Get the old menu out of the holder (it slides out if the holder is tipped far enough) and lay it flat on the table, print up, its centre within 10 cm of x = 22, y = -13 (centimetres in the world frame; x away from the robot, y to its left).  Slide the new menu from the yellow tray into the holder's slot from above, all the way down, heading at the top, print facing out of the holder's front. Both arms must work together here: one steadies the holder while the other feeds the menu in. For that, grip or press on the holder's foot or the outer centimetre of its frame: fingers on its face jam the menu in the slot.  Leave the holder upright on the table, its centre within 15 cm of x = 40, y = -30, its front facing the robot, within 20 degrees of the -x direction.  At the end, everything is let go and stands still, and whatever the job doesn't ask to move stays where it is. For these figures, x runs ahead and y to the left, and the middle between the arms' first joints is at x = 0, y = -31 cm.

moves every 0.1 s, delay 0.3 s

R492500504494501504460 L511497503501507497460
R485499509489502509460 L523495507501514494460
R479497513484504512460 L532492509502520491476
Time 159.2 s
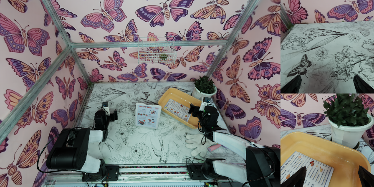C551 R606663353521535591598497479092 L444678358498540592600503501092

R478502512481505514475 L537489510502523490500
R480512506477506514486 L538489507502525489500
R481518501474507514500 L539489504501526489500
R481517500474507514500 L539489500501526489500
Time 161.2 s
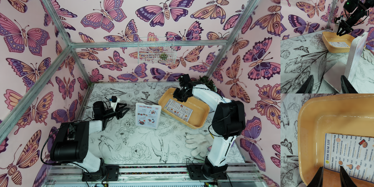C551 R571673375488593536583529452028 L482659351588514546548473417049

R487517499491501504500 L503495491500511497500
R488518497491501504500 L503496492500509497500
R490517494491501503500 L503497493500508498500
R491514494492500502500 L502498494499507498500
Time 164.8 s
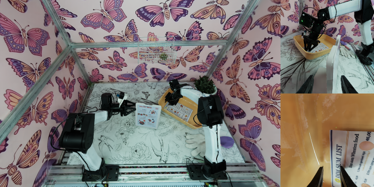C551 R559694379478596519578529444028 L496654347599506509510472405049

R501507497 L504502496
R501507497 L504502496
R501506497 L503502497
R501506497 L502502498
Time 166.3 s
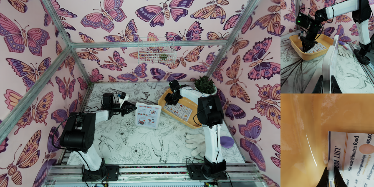C551 R559695379478595521577531445008 L498654346600506506507471404015

R505508493497500499493
R505508493497500499493
R505508493497500499493
R505508493497500499493
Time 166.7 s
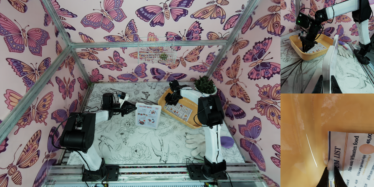C551 R559695379478595522577531445008 L498654346600506506507471404015

R505508493497500499493
R505508493496500499492
R505508493496500499492
R505508493497500499492
R506497493497500499492 L500487501
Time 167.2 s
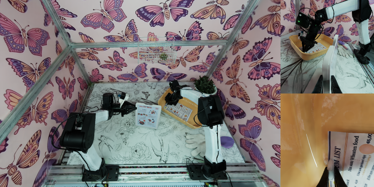C551 R559695379478595522577531445008 L498654346600506506507471404015

R506487492496500499492 L500474500
R510473490501500505492 L501469494498495498490
R513460487506500511493 L502466487498491495490
R516448486511500516493 L504468476498486492490
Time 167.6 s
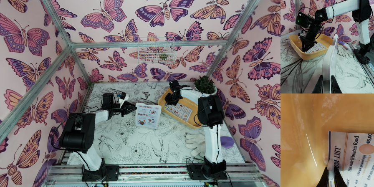C551 R559695379478595522577531445008 L498654345600507506508470405015

R517436496517500520492 L505469471498483489490
R508444508518499516492 L504470481501487490490
R506446507518497516492 L502470485501486490490
R507449502517497516492 L502469486501484489490
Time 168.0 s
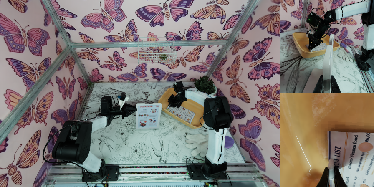C551 R564690371471593521574536443008 L499651340598509518520462410014

R507454498514497514492 L501470484503486490490
R512447498515498514492 L502469483503486490490
R513443499517497514492 L501468485503484489490
R513445494516497513493 L501468484504484489490
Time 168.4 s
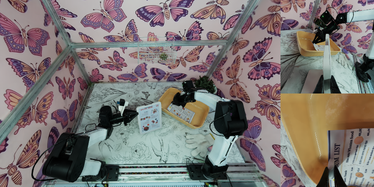C551 R567680370458585532567553447008 L500650333594507533532453418013

R515444493516497513492 L501468484504483488490
R515442492516497514493 L501467486503481488490
R514446491515497513492 L500467488503481487490
R514445489515496513492 L501467488502479486490
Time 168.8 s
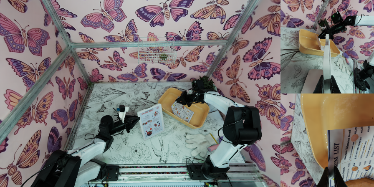C551 R572669368449576540559565452008 L502650324589506544541446426013

R513444487516496513492 L502469489501478485490
R512447487515496513492 L501468491502478485490
R511446484514496513492 L500469492500476483490
R510444484514496513493 L499470493499474482490
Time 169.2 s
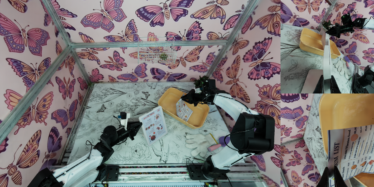C551 R578658365441565548550576459008 L506650316582507556550442435013

R508447483513496512493 L498471494498475481490
R506444483513496511493 L497471493497474480490
R504442482512496510493 L498471493495473479490
R503444484511496509493 L500470493495475478490
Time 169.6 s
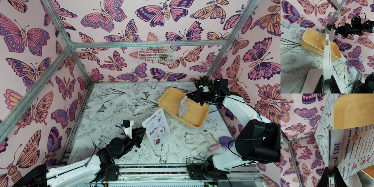C551 R583646362434553554540585466008 L510650308573508568558441444013

R502438485512497509493 L501471493494475477490
R501434484513497509492 L502475491493475477490
R501436484512497509492 L503477489493477477490
R499435484512498509493 L503480492492480472490
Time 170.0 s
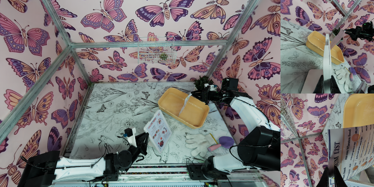C551 R585635358429543556533590472008 L513650302559508580566438458013

R496435484512498510492 L502483496491483468490
R494443485511498509492 L502484499491487468490
R488441488512501507492 L505487499491490464490
R482440492513505505492 L509491498490493460490
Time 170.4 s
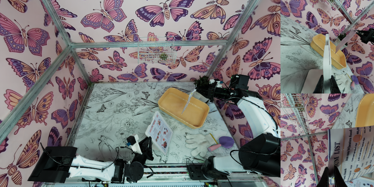C551 R586622356426533558525594478008 L515650297544508589569433472013

R473443495513509503492 L512494497489494456490
R465450499511513501492 L514496497489496455490
R477463503509512501492 L512492498491498461490
R481467508508515501492 L513492498491498462490
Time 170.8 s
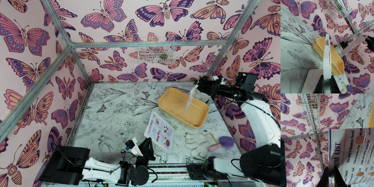C551 R582610353425525562518597482008 L515653297534506594560421483013

R480470511507518501492 L513492497491498461490
R480471507508515500492 L512491498491498463490
R478466506509516500492 L511492498491498461490
R480463507510519500492 L510493500490497459490
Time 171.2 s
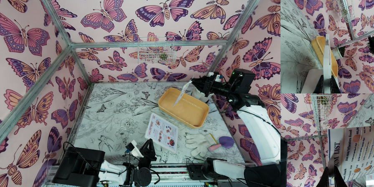C551 R570603354430522568516597484008 L517657297531505595543410490013

R484463507511517500492 L509492500491496461490
R482456507512518501492 L507494501491496458490
R483453510513520502492 L505497502492495456490
R486456509512518502492 L504495503492495459490
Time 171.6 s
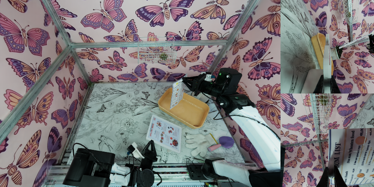C551 R558602355437524574516597482008 L519661296531505595529404496013

R484458510511518503492 L502494504492494457490
R484459512510520503492 L501493504492494455490
R488461511510517503492 L501494504493495458490
R485460509510518504492 L496492503492496458490
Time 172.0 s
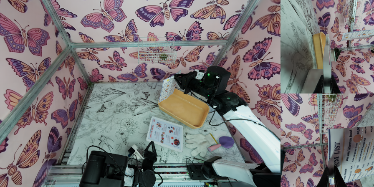C551 R547596356446522581516597484008 L519666296528504596512401501013

R485459509509519504492 L492487503491497455490
R488460508509517504492 L492486503492497458490
R487462506508517504492 L488474503493497460490
R492466507507517503492 L488462503494498460490
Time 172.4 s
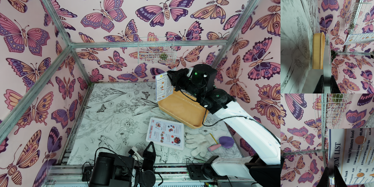C551 R537592359457520588515598485008 L519668296526503597493400505013

R490466506507517503492 L487454503495498460490
R496473503506513503492 L491460502495498464490
R501476503505512503492 L494467502496498468490
R503476503504511503492 L496473502497499471490
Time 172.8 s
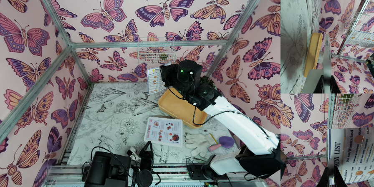C551 R527586361467515593513599488008 L516665297525503597474404509013

R500474501504509503492 L497472502497500472490
R499477499504508503493 L498472501497500472490
R501481499503507502493 L498473501497500473490
R502481500503507502492 L499475501497501474490
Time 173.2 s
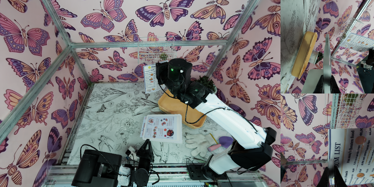C551 R523584363475514596512599489008 L514659297523501597463408510013

R502481500503506502492 L499475501497501474490
R501481500504506502492 L500475501497501474490
R502482499503505502492 L500476501498501474490
R504483498503504502493 L501478501498502475490
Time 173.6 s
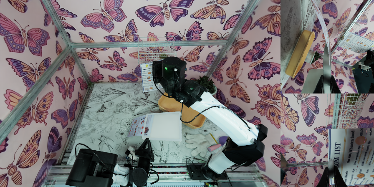C551 R520581364480513597511599489008 L513655298522501598456411511013

R507484498503503502493 L502480501498502476490
R508485498503503502493 L502481500498502477490
R508484498503502502493 L502482500498502478490
R507484497503502503493 L502482501498502478490
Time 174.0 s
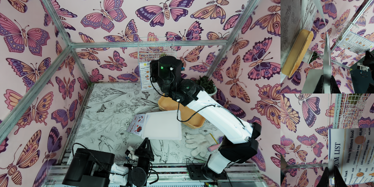C551 R518581364483512598511599490008 L512653298521501598453413511013

R506486498503501502492 L502482501498502478490
R505490498 L502483500498502479490
R504492498 L503486500499502483490
R503493498 L504489500500502487490
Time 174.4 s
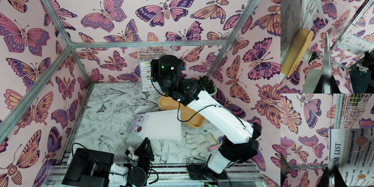C551 R519579364484511598510599490008 L512653298521500598450414511013

R503493498 L504492500500502492490
R503493498 L503494499501501494490
R503493498 L501495500501501495490
R503494498 L500496500501500496490
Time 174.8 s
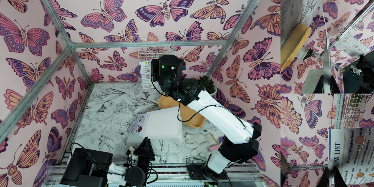C551 R519579364485511598510599491008 L512650298522500598441421513013

R502495499 L500496500500500496490
R501497499 L499496500500499496490
L499496500500499496490
L498497500500499496490
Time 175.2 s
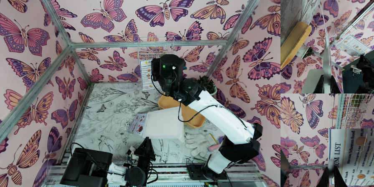C551 R519577364484510598509599492008 L513650297523499597440421514013

L498497500500499496490
L498497500500499496490
L498497500500499496490
L498497500500499496490
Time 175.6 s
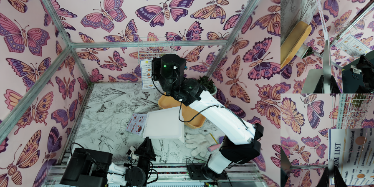C551 R520577363484509598509599492008 L513649297523499597440422514013

L498497500500499496490
L498497500500499496490
L498497500500500495490
L498497500500500495490
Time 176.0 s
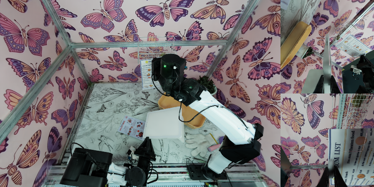C551 R520577363484509598509599492008 L513649297523499597440421514013

L498497500500500495490
L498497500500500495490
L498497501500500495490
L498497501500500495490
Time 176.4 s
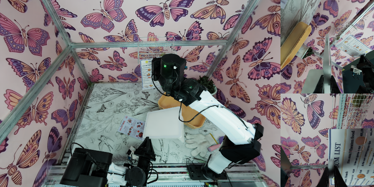C551 R520577363484509598509599492008 L513649297523499597440421514013

L498497500500500495490
L499497500500500495490
L499497500500500495490
L498497500500500495490
L499497500500500495490
L498497500500500496490
L499497500500500496490
L499497500500500496490
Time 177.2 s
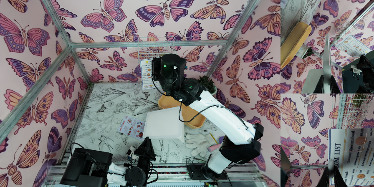C551 R520577363484509598509599492008 L513649297523499597440421514013

L499496500500500495490
L499496500500500495490
L499496500500500495490
L499496500500500495490
L499496500500500495490
L499496500500500495490
R497501502 L499495500501501503490
R494502503 L499494501503502511490
R492502504 L499494501504504518490
R488507506 L501496501506505526490
R485512508 L503502501507505534490
R484514508498500498492 L506511501509505544490
R484513507498500498492 L508516501509506550490
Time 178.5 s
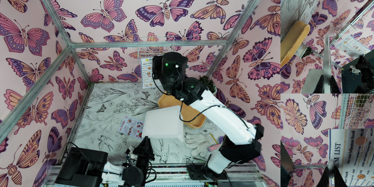C551 R520574363484507599507600494008 L511646298524498597439422514013

R485511506 L508518501509506551490
R486509505 L507518502510507551490
R486510505 L506519502510506551490
R486511506 L502518505512508549490
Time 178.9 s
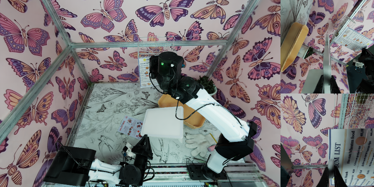C551 R517575365484507598507600494008 L511642298527498596453412511013

R485512506498501498492 L497517509514509547490
R485513507498501498492 L493516512515511545490
R485513506498501498492 L494514512516512543490
R485513506498501498492 L497511510516513541490
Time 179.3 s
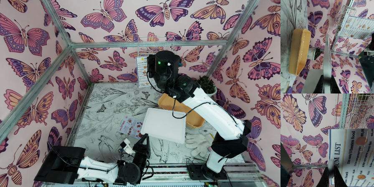C551 R514574366484507598507600494008 L511642299533498594480402505013

R485512506 L500512509516514541490
R485513506498500498492 L502515508515514542490
R486514506497500498492 L503518508514515543490
R486514506497500498492 L504521508514515543490
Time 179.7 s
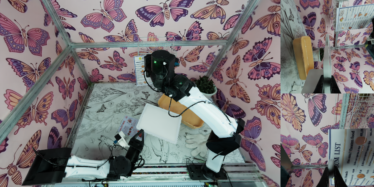C551 R512574367484507599507600494008 L506640304539494592501400493013

R485514506498500498492 L505526507513516544490
R485516505498500498492 L504531514513517543490
R485517505497500498492 L503533520513519541490
R486517505498501498492 L502534526513521538490
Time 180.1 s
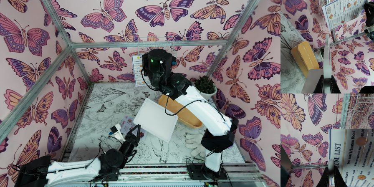C551 R509574369484507599507600494008 L501635309549487586523407473013

R487516505 L504533526512524535490
R488518504498501498492 L508529524512528531490
R487518505 L509521522513530527490
R487518505 L508506522516531522490
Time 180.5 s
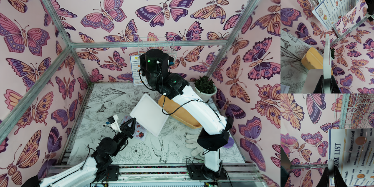C551 R507575370484507598507600494008 L495638321557489581546422457013

R488519505 L506490524521531518490
R488519504 L504483528523529515490
R488520504 L501491530521527515490
R490516503 L502501521514521513490
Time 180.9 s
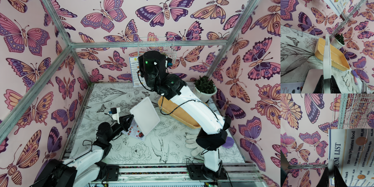C551 R505577370484508598508599493008 L492650332573503568554437445013

R492513502 L501510522508520510490
R493512501 L500515527504519508490
R493514501 L497518537502519507490
R495509500 L495517529499513506490
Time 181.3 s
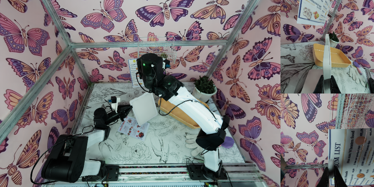C551 R504580371485509598509599492008 L491644343586497551545458421013

R496505499 L494516528499512505490
R497503498 L495518528497513505490
R498504498 L495522534494513505490
R498503497 L493524532491511504490
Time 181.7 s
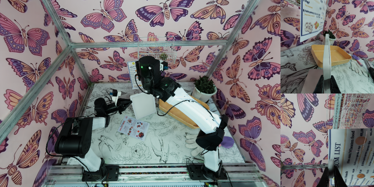C551 R502584372485510598510599491008 L490644353593497536533469411013

R500499496 L495523519489507503490
R501497495501500503492 L497526514487506503490
R501497495501500503492 L497527512486505502490
R500498495 L497527515487505502490
